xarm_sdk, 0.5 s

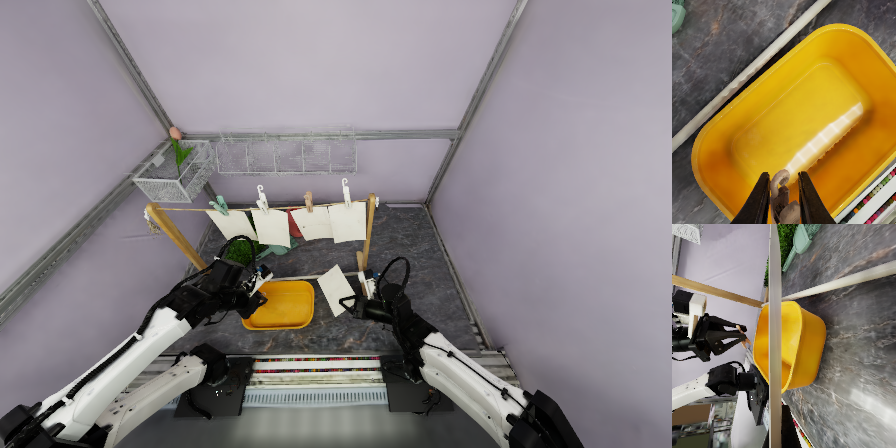R 169 -85 130, 34 88 -33, 22 -42 -88, 2. L 186 183 120, 31 -35 -88, -65 -76 7, 20. Camera -49 -63 792, 64 0 -77, -1 -100 0
right.set_servo_cartesian([169.3, -85.0, 129.7, -110.8, -19.7, -13.7])
right.set_gripper_position(13)
left.set_servo_cartesian([185.5, 183.3, 120.3, 175.3, -27.8, -38.4])
left.set_gripper_position(174)

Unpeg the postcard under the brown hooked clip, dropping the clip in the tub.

right.set_servo_cartesian([139.8, -109.1, 59.5, -121.2, -1.7, -5.6])
right.set_gripper_position(0)
left.set_servo_cartesian([203.7, 189.0, 38.8, 179.7, -16.3, -34.0])
left.set_gripper_position(69)
